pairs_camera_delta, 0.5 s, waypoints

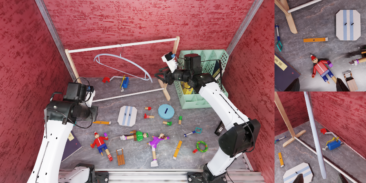R 117 -99 772, -77 -17 61, 58 -58 57, 43. L -218 102 683, 4 19 98, 99 12 -7, 50. Camera 890, 2 -63 -77

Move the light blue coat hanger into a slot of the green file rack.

R: position x=-66 y=-28 z=+19 rotation rx=+9.8 ry=-12.2 rz=-4.4 grip=-1 | L: position x=+0 y=+0 z=+0 rotation rx=+0.1 ry=+0.3 rz=+0.1 grip=-1
